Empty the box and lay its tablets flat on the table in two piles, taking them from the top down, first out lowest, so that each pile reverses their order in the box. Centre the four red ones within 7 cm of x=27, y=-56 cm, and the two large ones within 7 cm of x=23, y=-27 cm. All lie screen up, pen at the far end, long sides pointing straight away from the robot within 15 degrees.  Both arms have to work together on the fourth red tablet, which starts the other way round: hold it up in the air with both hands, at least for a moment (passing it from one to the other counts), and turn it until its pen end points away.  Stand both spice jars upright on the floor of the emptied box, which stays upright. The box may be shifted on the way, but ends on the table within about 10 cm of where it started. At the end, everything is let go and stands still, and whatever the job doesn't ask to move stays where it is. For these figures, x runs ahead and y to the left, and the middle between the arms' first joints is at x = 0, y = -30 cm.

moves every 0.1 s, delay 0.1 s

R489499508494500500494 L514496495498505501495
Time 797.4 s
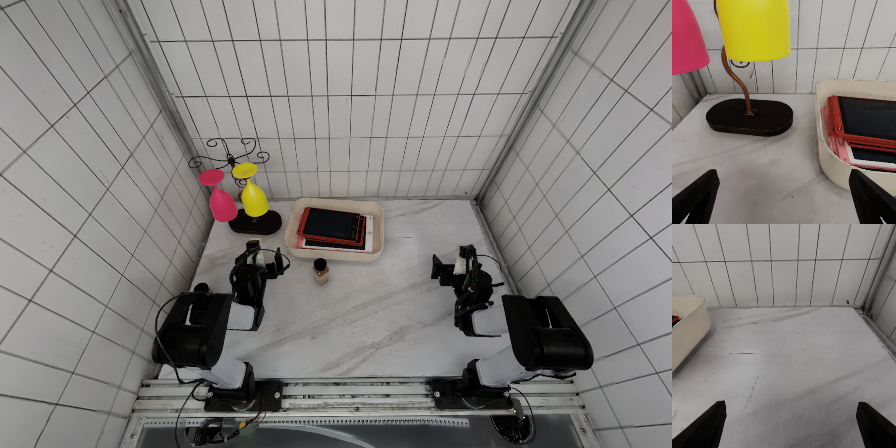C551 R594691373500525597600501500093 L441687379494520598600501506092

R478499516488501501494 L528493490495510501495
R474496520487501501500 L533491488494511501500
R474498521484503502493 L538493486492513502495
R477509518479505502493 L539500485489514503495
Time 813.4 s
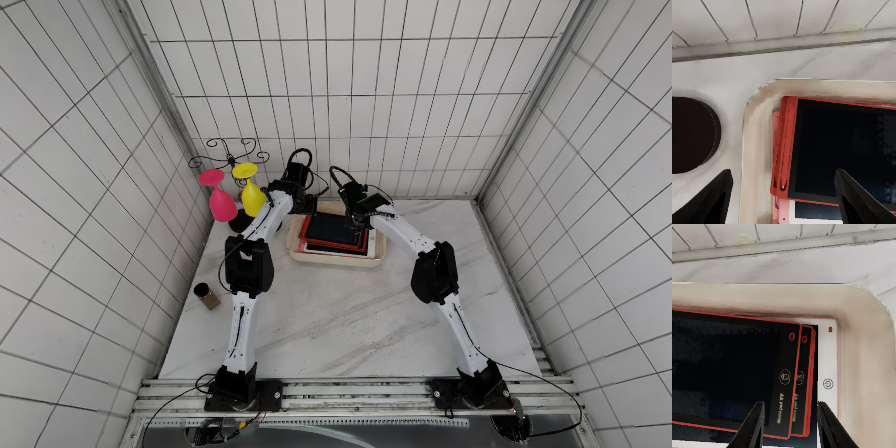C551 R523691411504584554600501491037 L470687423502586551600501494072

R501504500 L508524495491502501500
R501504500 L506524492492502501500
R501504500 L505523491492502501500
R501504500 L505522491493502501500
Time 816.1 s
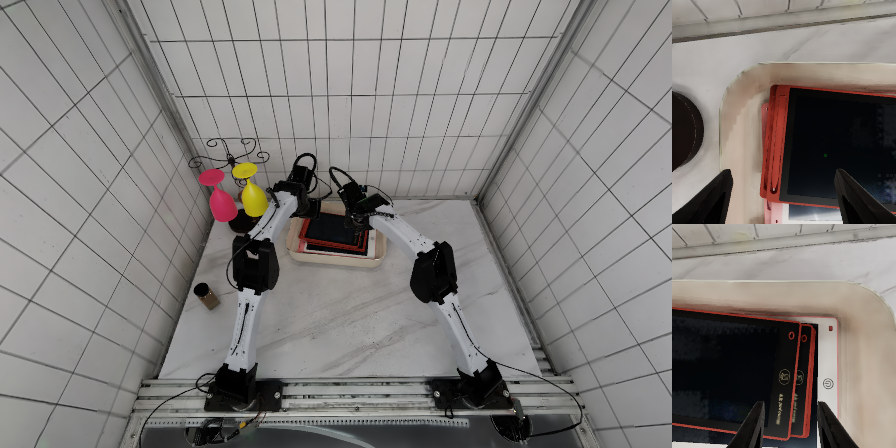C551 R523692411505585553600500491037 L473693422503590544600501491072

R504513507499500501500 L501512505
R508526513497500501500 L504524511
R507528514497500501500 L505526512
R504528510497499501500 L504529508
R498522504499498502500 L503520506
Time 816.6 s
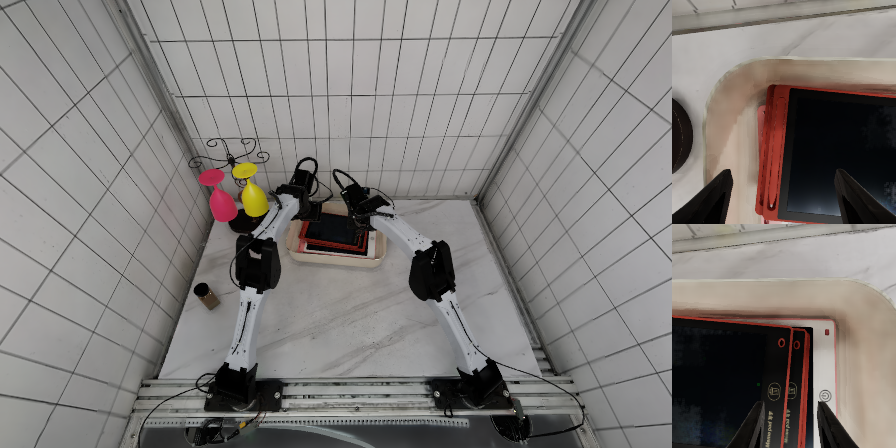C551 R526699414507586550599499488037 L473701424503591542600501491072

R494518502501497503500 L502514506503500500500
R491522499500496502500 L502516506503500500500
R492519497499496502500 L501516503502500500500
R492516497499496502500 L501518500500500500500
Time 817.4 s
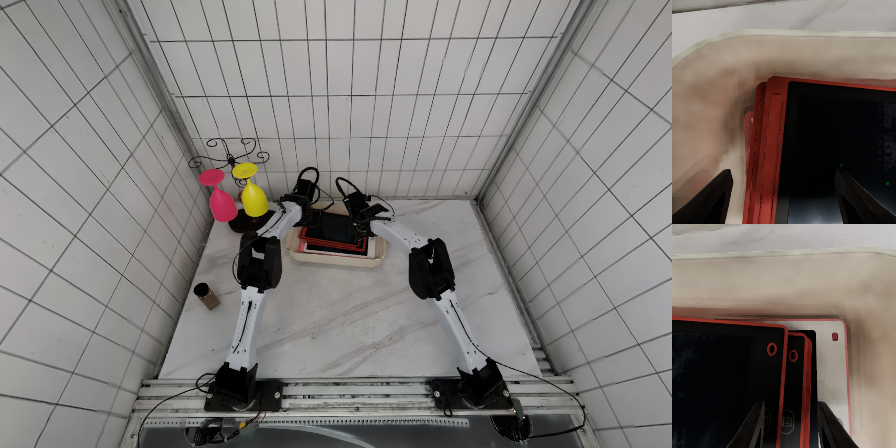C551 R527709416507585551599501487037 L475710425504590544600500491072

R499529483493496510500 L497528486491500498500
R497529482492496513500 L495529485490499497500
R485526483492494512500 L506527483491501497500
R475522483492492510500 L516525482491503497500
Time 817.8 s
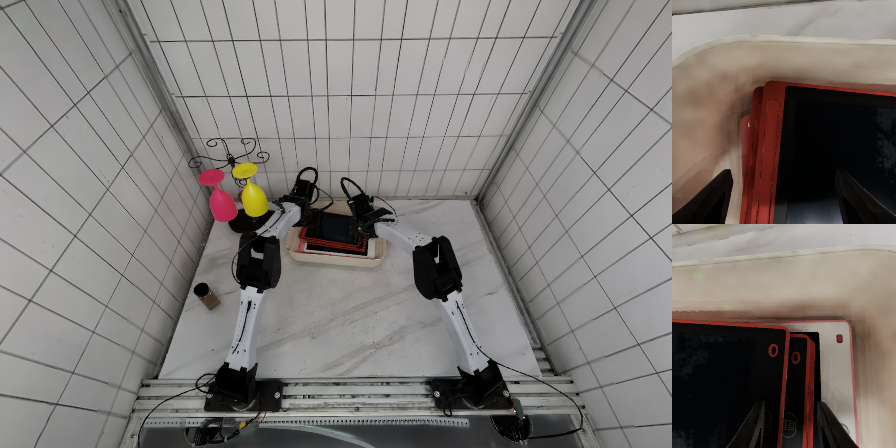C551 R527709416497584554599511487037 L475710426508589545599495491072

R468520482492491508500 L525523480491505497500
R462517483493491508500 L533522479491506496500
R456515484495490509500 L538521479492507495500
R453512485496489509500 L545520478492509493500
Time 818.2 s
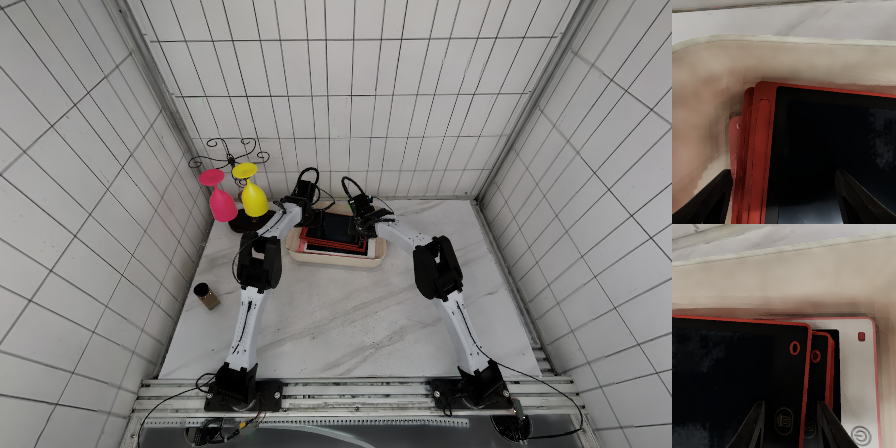C551 R523710416491584554598517490037 L478710426509589545599494490072

R459507487497490508500 L545515481493509493500
R461502490498491508500 L546511483494509492500
R463486488500491510500 L547494481495509490500
R466469487502491512500 L547477480496509488500
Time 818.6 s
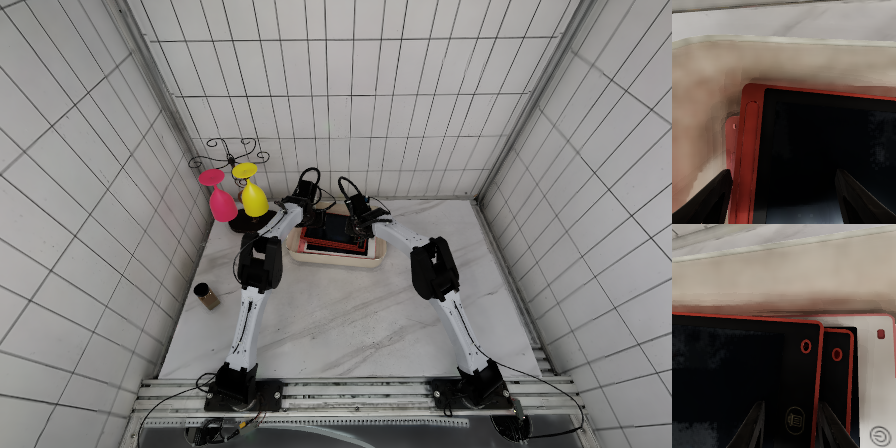C551 R521710416490584553598518490037 L478710426509589545599494490073

R468454486503491514500 L548461478497509487500
R470438484504491516500 L549445477498509485500
R468439487505490516500 L548446480500509485500
R473431485507490518500 L551435477502509484500
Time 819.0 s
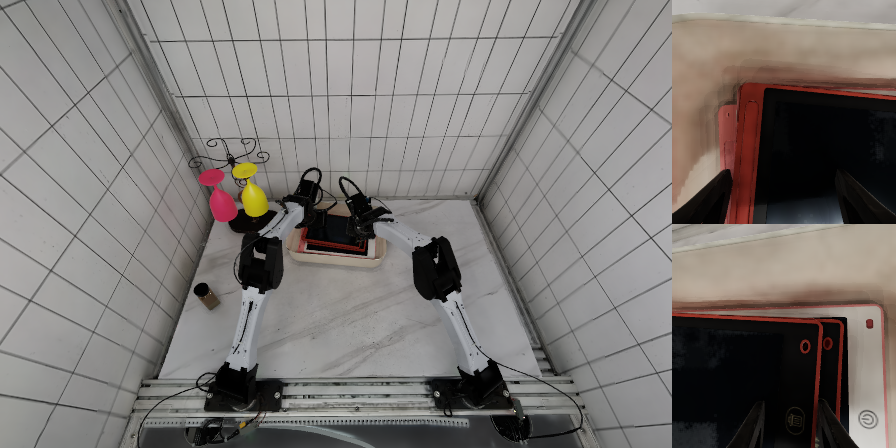C551 R523706413491586550598517488037 L480708423511591541599492491073

R469440488507490518500 L548442481503508485500
R475438481507490518500 L552439474502509484500
R470446487507490517500 L547450478502508485500
R474443481507489518500 L550446471501508485500
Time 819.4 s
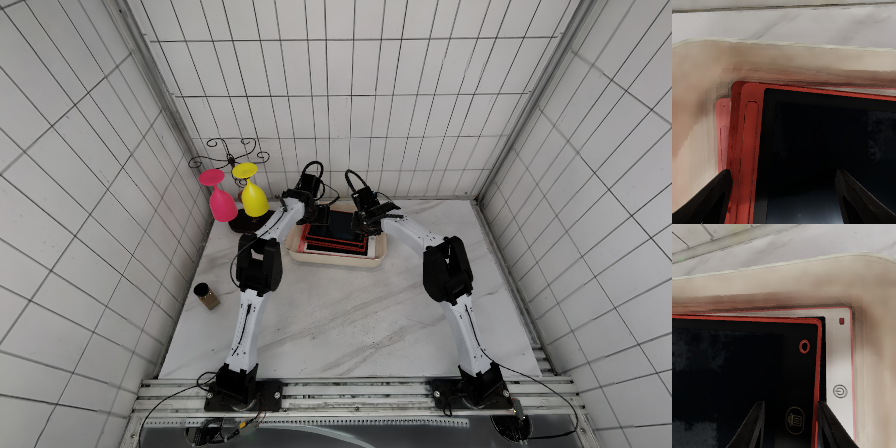C551 R526698410489585551597519488037 L483700420513590542599490491073

R478436480507489519500 L552441466501508484500
R475443482507489518500 L549449469501509485500
R480443480508490517500 L552451464501509486500
R483448476508489516500 L555456460501508487500
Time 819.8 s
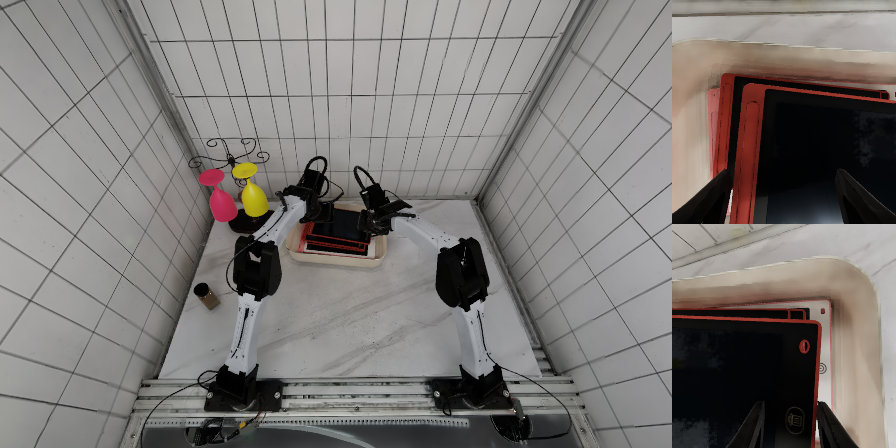C551 R530691406487585551597522488037 L488691415516589543599487491073

R479458477507489515500 L551466464500508487500
R480456480508489515500 L551464465501508488500
R481462479509488516500 L551468464502507488500
R486468471508488515500 L555472457503506488500
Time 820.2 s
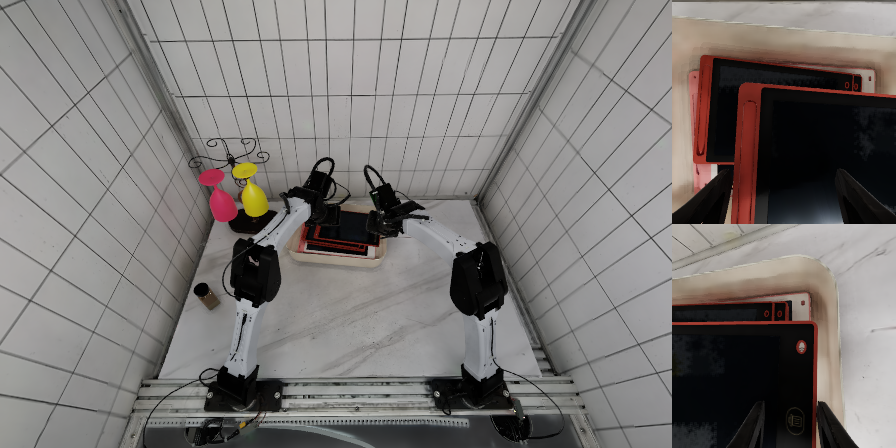C551 R537687398487585550596523486037 L494687406518590540598484490073

R487470473509488515500 L556473458504506489500
R489469476510488515500 L556472462506505488500
R489471477511487516500 L556471467508504487500
R486472478511487516500 L553472470508504487500
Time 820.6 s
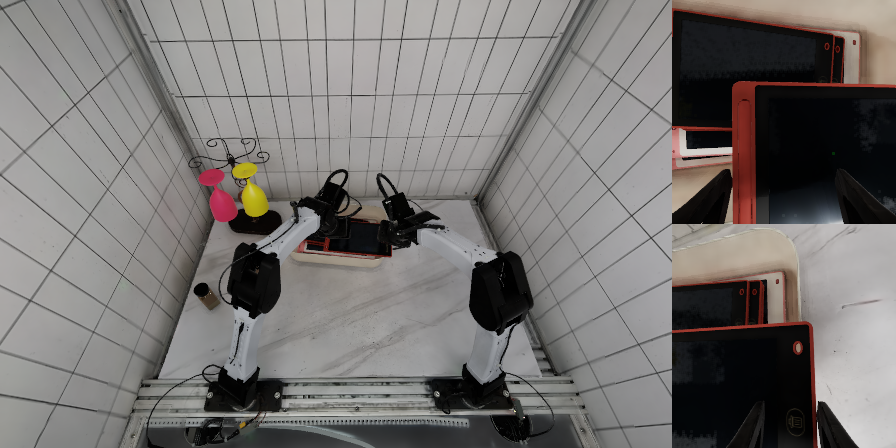C551 R546688388488586549596522485037 L503690393518591537598485489073

R479481486511487515500 L547479479508504487500
R472488495511487515500 L540485489508504487500
R467494499511487515500 L534489495508503486500
R465489501510487515500 L533483499508504486500
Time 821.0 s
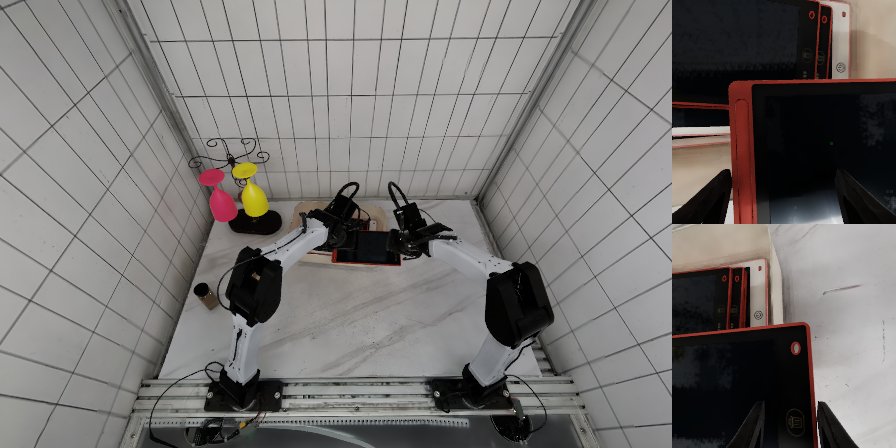C551 R551692383487586550596523485037 L507695386517591537598485490073

R466485502510488515500 L534478500509504486500
R467483503510488515500 L535474502510505486500
R468485501509488514500 L535476501510505486500
R468486500509488514500 L535476499509506487500
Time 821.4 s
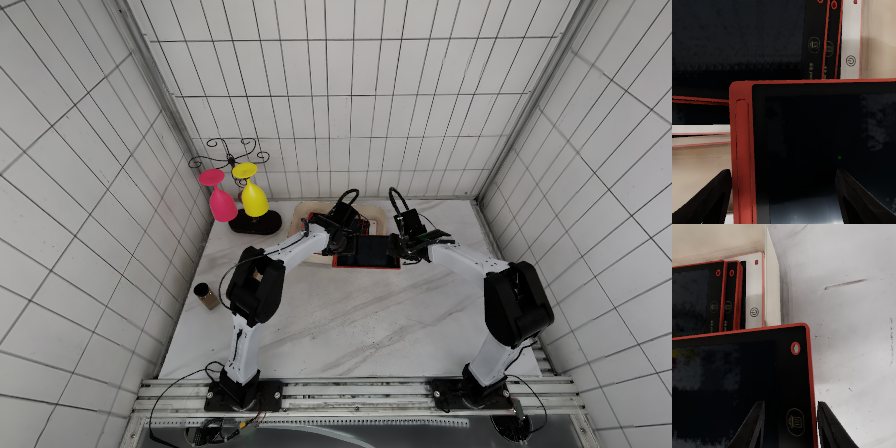C551 R551694383486585551596524486037 L508698386517591538598485491073

R467486499508488514500 L535478498508506487500
R468487498508488513500 L535481497506506487500
R468487497507488513500 L535484495505506487500
R468487497507488513500 L536485494504507487500
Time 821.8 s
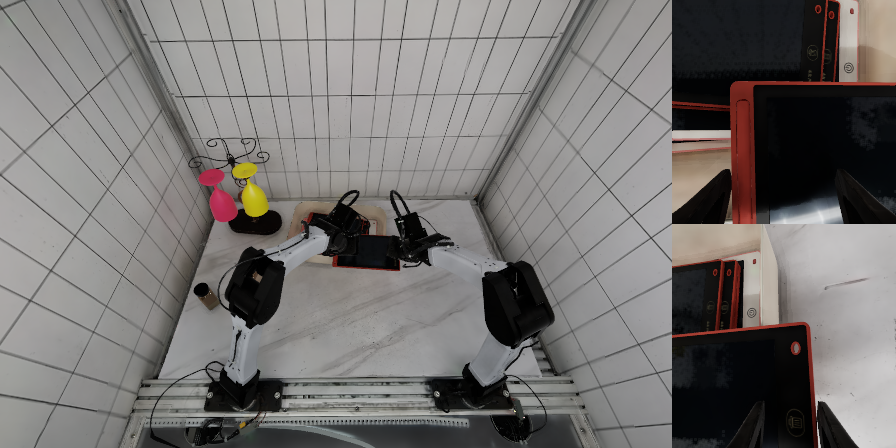C551 R551697383485584553596525486037 L508698387517589542598485491073

R468485497506488512500 L535485492503507488500
R469484497506488512500 L535483492503508488500
R469484497505488512500 L535483491503508488500
R469484497505488512500 L535483491503508488500
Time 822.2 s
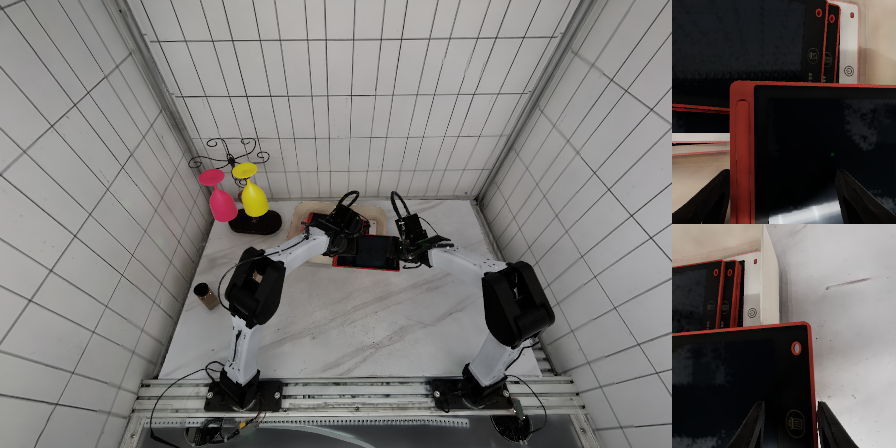C551 R551697383485583553596526487037 L508699387517589543598485492073

R468484496505488512500 L535483491502508488500
R468484496505488512500 L534482491502508488500
R468484496505488512500 L534482491502508488500
R468484496505488512500 L534482491502508488500
R480488495504490509500 L522486492501506491500
R491491493502493506500 L509489493501504494500
R502495491501495503500 L497492494500502497500
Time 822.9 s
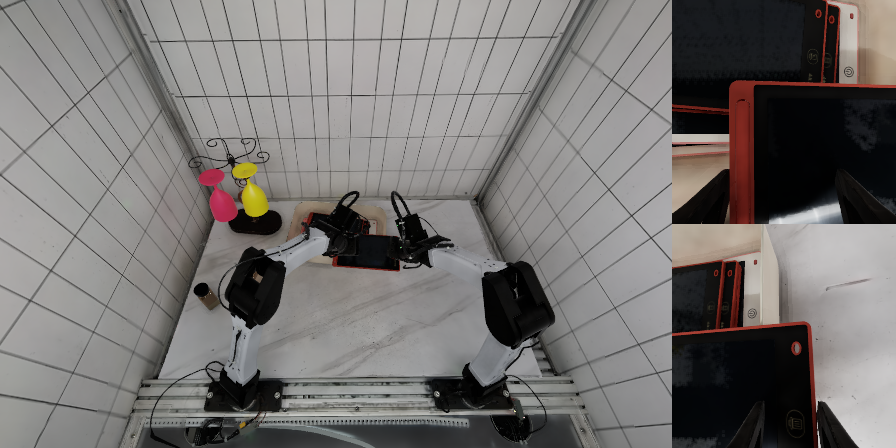C551 R551697383484583553596527487037 L508699387518588543598484492073

R513497490500497500500 L485494495499499501500
R513477490 L484474497
R510458491 L485454497
R508450501501497497500 L489451492503495495495
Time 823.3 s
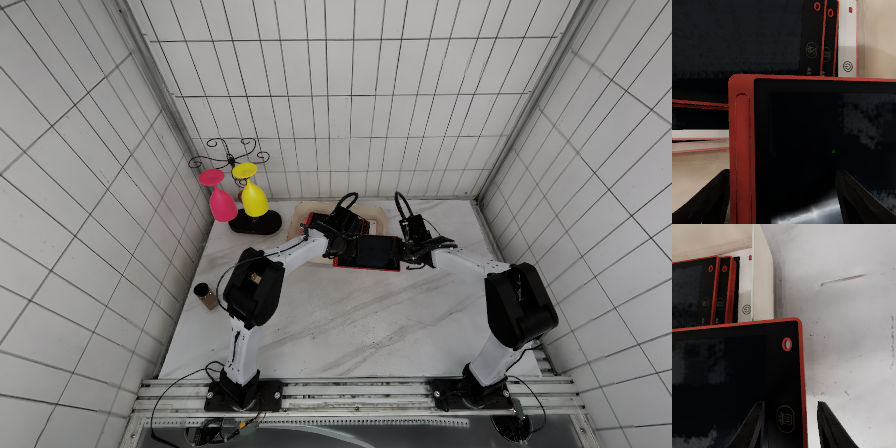C551 R555696381485585551596525486037 L507698385518590540598484492073

R506446514502496495500 L494452489507490488495
R509457520501496492500 L498463483509486483495
R514473520498497489500 L504473484509484481500
R516487519494497487500 L511479488511483479500
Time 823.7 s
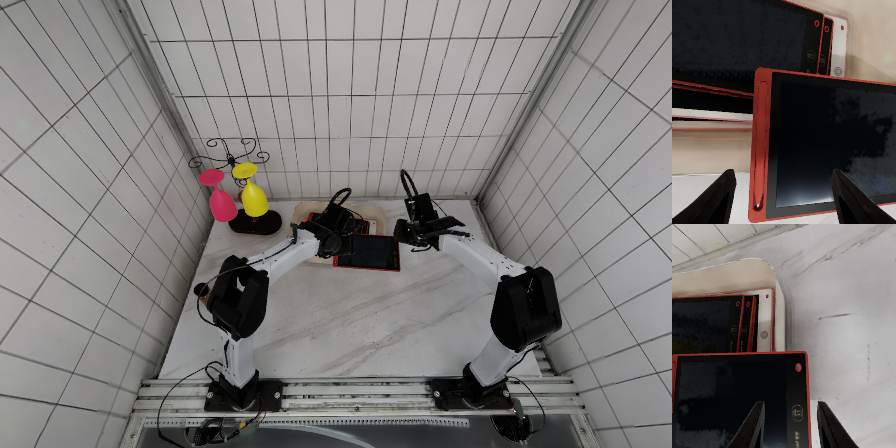C551 R556678391487582556597523489037 L505690380523586546597474501066

R516490518493497486500 L515478490512482478500
R515482518495497486500 L514476493514480477500
R515476517496497487500 L513472496515479476500
R511483507496497490500 L513473498516478475494
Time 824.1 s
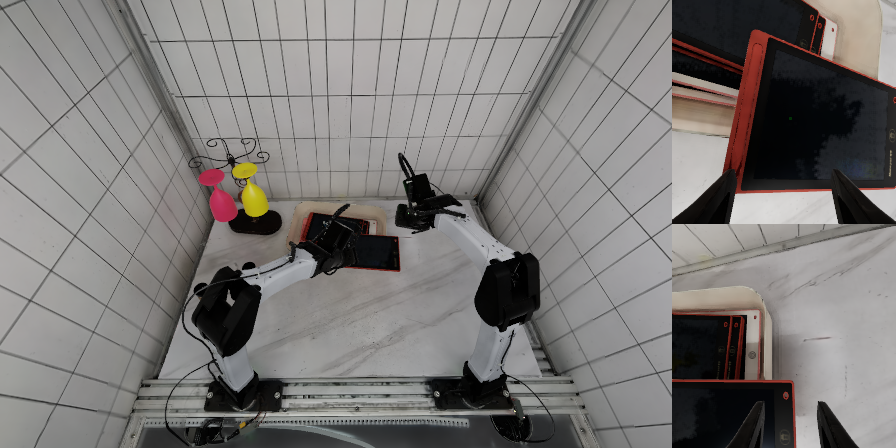C551 R559674399496584553598513488037 L509691373528580553591461510066

R508494498496497493500 L512473498516478475494
R506504490495497495500 L512475498516478475495
R503505492496497497500 L512475498515477475500
R501503495498497498500 L511475499515477474500
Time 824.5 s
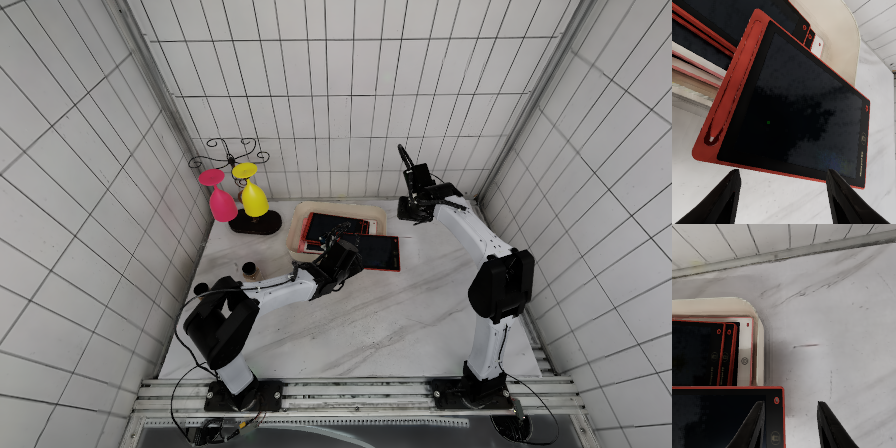C551 R561670401501586552599506488037 L513692368532569565580444521059

R500502496499497499500 L510475499515477474500
R500501497 L508478499515477474495
R500501497 L508480499515476474495
R500501497 L507485499514476474500
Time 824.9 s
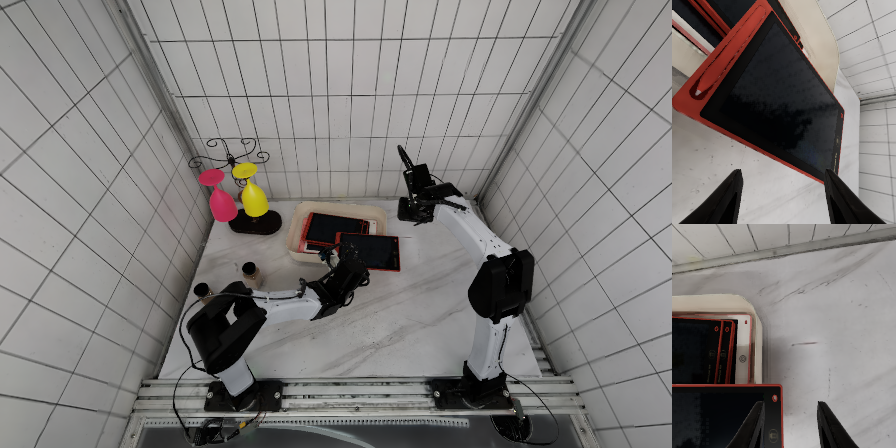C551 R561671400501586551599506488037 L519691363533554578561425526054

R500501497 L506493499513476475500
R500501497 L504498499512477475500
R500501497 L503498500513477475500
R500500498 L501498501513477475494
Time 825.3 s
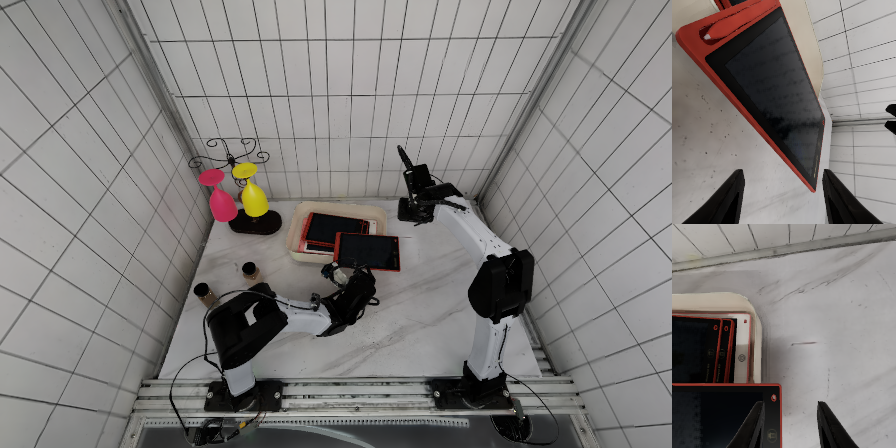C551 R562671400501586550599505489037 L523694360528542586543414528054

R499498499 L500499502513477474494
R499496499 L498501504512477474495
R498496499 L497501506512477474500
R498496499 L498495514512482479500
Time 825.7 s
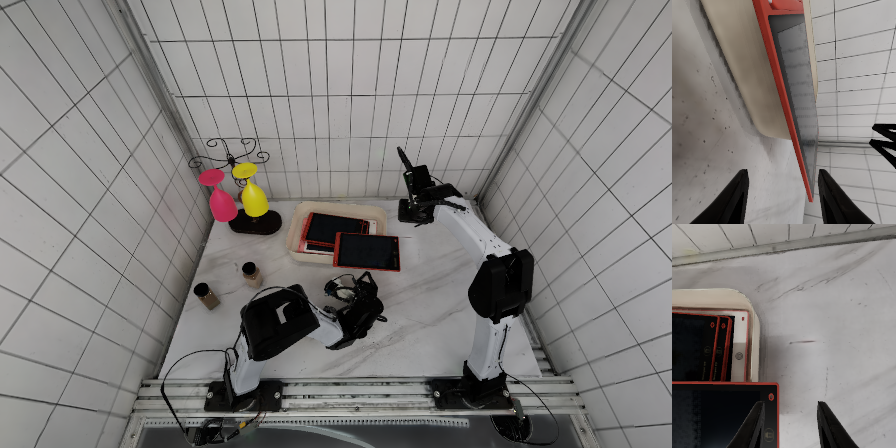C551 R562672400502587550599504490037 L525700359519530594522406525048

R498496500 L499488520512487483500
R498496500 L499484526512492488500
R498496499 L499485530512494491500
R498496499 L498488533512496495500
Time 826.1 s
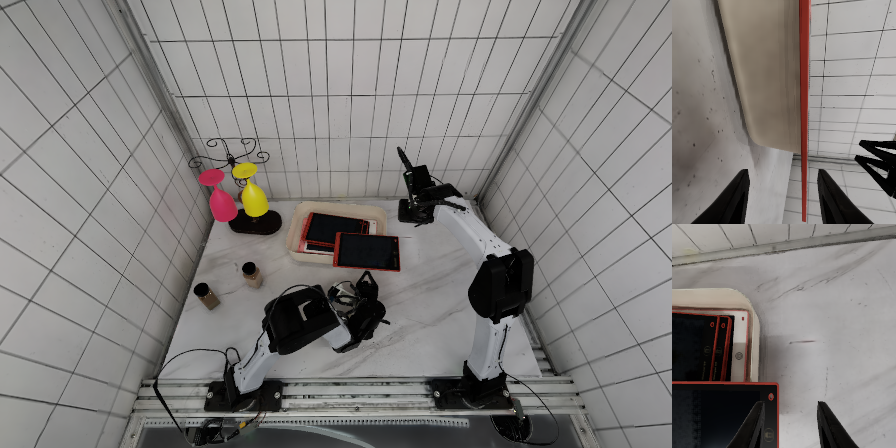C551 R562672400502587550599504490037 L526702364512517598506402517047

R498496499 L500490532511498497500
R498496500 L503489521509499498491
R498496500 L504488512506500498491
R498496500 L504488505504501498500
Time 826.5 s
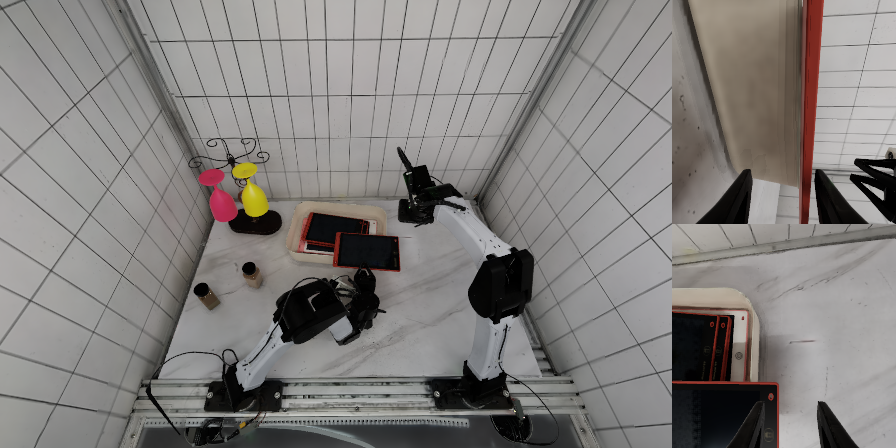C551 R562672400502587550599504490037 L525702372509510599503401510038

R498496500 L502491504503500499500
R498496500 L502493503
R498496500 L502494503
R498496500 L502495503501500500462
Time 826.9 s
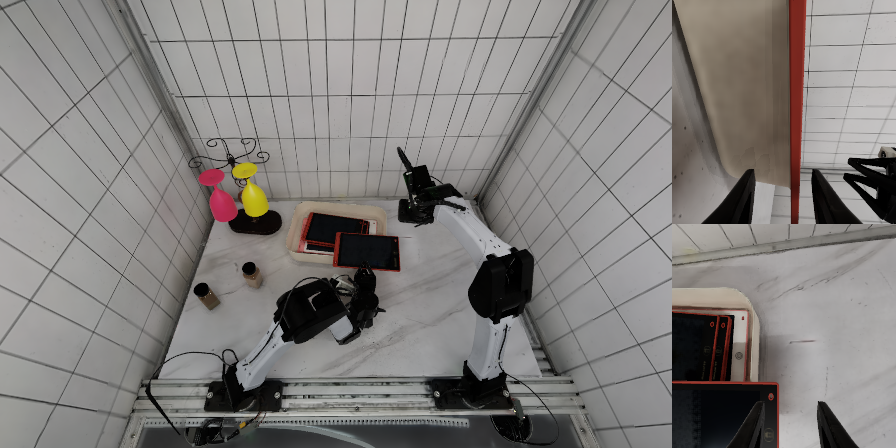C551 R562672400502587550599504490037 L525701372510509599502400508038

R499496500 L502496503501500500462
R499496500 L502496503501500500485
R499496500 L500504502499500503500
R499495500 L500504502499500503500
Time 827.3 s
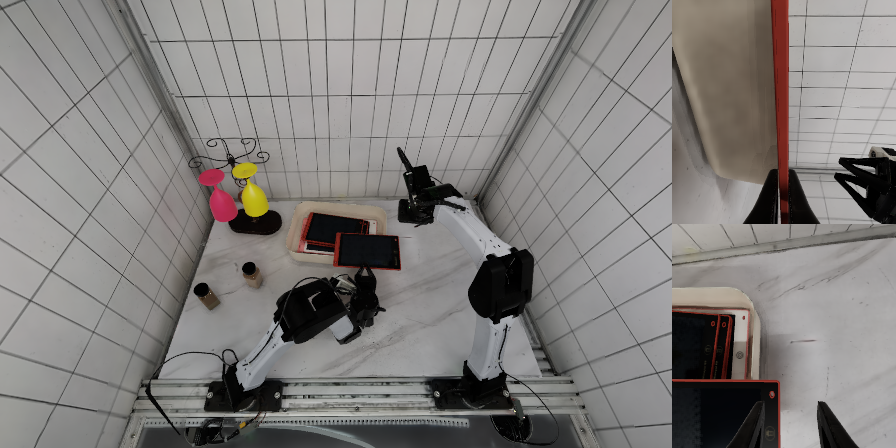C551 R562672400501587549599504490037 L525698372510506599499400506005

R499495500 L500504502499500504500
R499495500 L500497500499500504497
R499495500 L500491498499500504497
R499495500 L500487497499500504497
R500495500 L499484497499500504497
R500495500 L499482497
R500496500 L500481497
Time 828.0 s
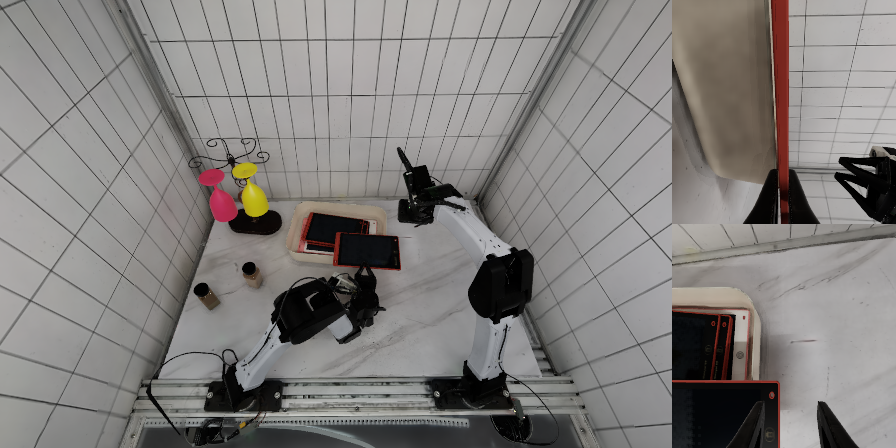C551 R562672400501587550599504491037 L525697372510507599501400507005

R500496500 L500480497
R500496500 L500478497
R500496500 L500476497
R500496499 L500477498
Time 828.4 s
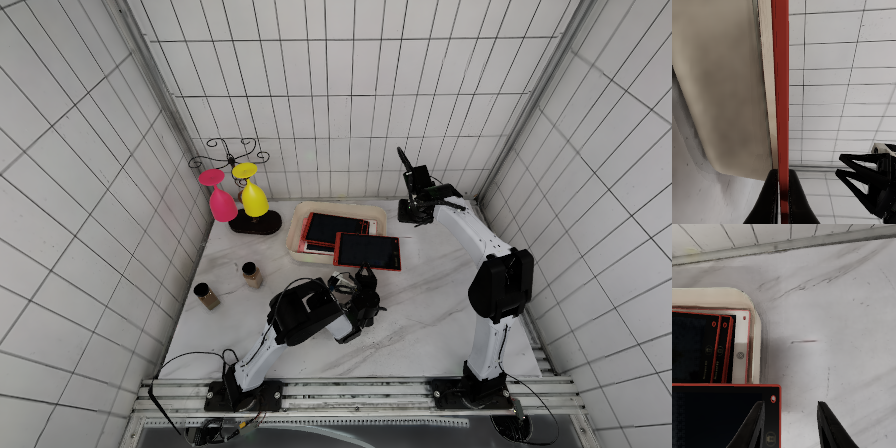C551 R561672400501587550599505491037 L525696371511509599504400509005

R500496499 L499479499502499498497
R500496500 L499480500502499497497
R500497500 L499481500502499497497
R500497500 L499480501503499497497
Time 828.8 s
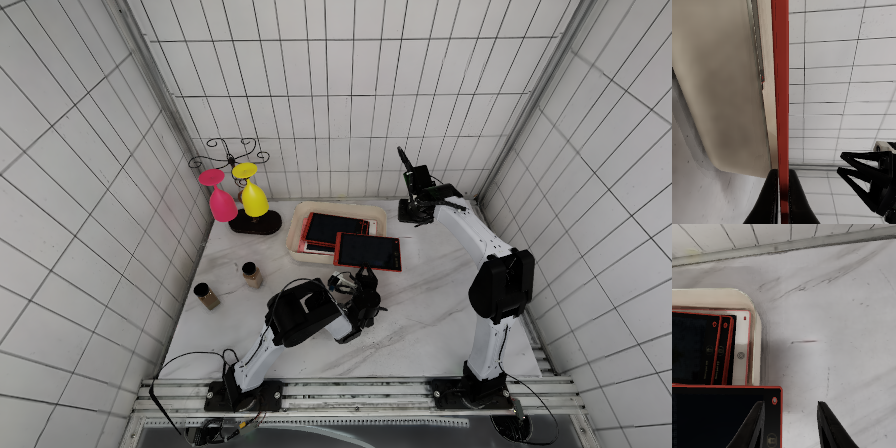C551 R562672400501587550599505491037 L525696370511510599506401510005

R500497500 L499480501503499496497
R500497500 L499480501503499496497
R500497500 L499480501503499496497
R500497500 L499480501503499496497
R500497500 L499480501503499496497
R500498500 L499481501503499497497
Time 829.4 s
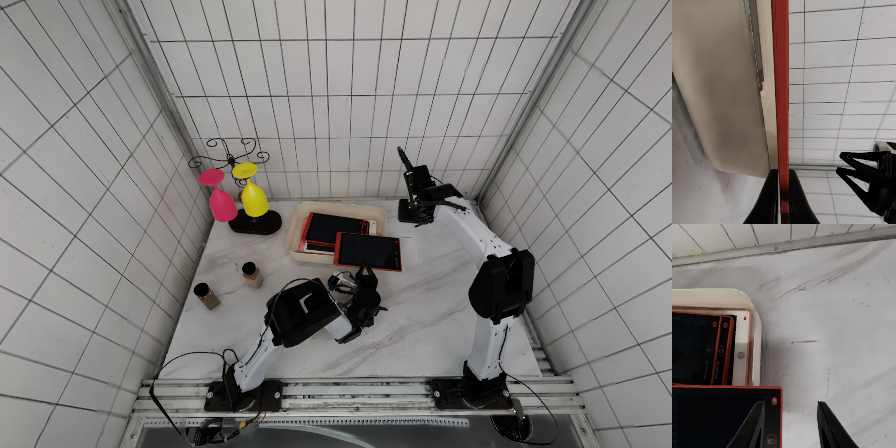C551 R562672400501587550599505491037 L525695370511510599505401509005

L499486500502499498497
L499493500
L499497500
hold
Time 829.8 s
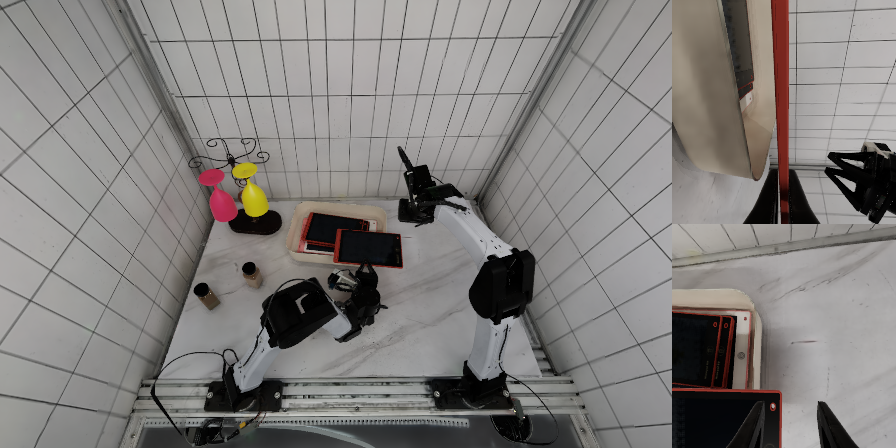C551 R562671400500586550599505491037 L526691370511508599503400508005

hold
hold
hold
hold
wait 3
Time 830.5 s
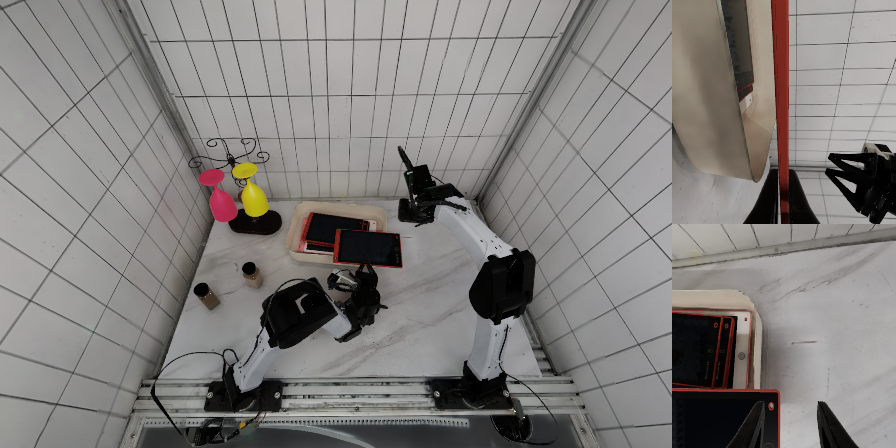C551 R562671400500586551599505491037 L525691371510508599503400508005

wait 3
L509501496499507501497
L517501492497515502497
L524501487496522504497
L530502485495526505497
L533504484495528506497
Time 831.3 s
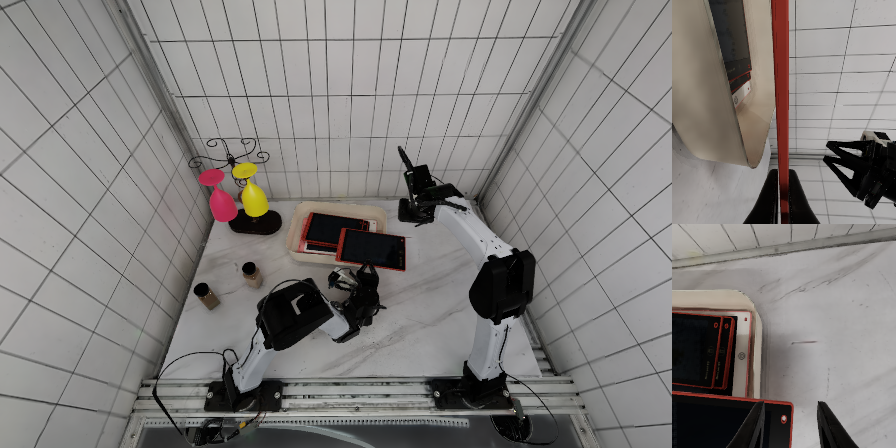C551 R562671400500586551599505491037 L528689369521509597505400509005

L535507483494529507497
L534508482494530507497
L533508482494530507497
L533507481494530507497
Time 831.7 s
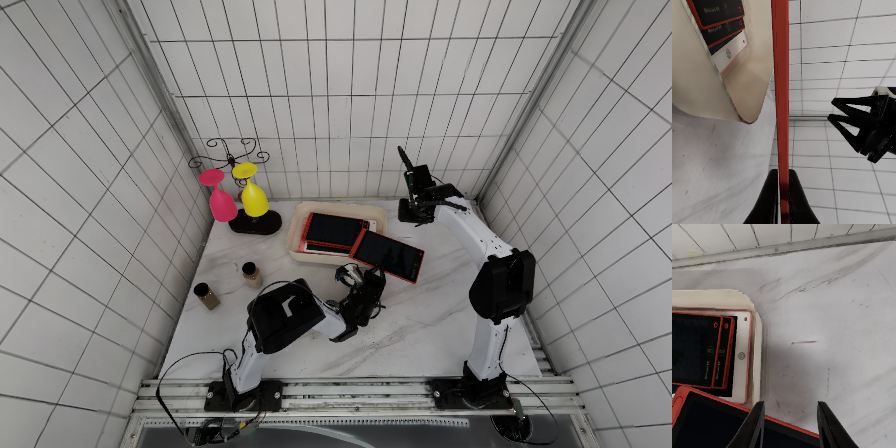C551 R562671400500586550599505491037 L538689364545515588512401511005

L531507482494529507497
L530506483494529507497
L531504483494529506497
L533500484495529504497
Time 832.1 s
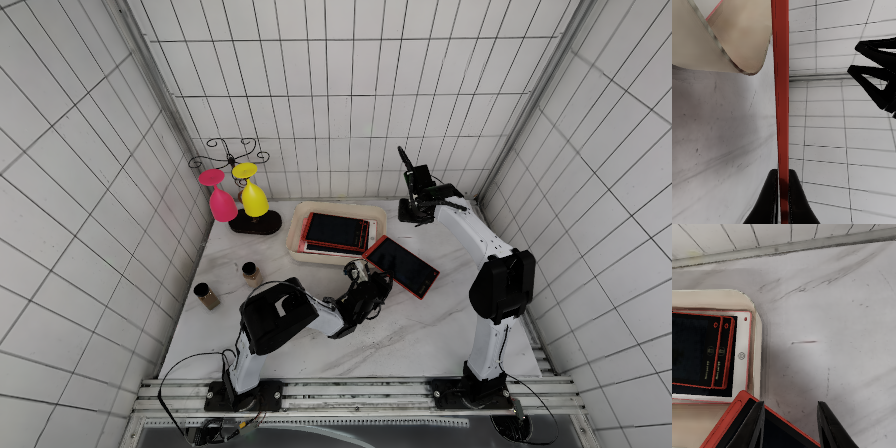C551 R562671400500586550599505491037 L546691358565525572522403513005

L534497483495529503497
L533497482495529503497
L532498482495529504497
L531502482495529504497
